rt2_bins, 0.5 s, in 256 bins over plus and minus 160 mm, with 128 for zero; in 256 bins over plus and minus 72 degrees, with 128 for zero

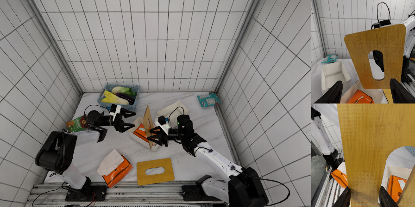R 220 -36 233, 10 98 -19, 96 -14 -22, 44. L 299 58 256, -1 -100 10, -100 1 3, 69. Camera -131 -63 885, 65 0 -76, 0 -100 0

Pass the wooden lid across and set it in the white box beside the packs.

0 129 140 107 138 120 135 255 128 128 128 128 128 128 69
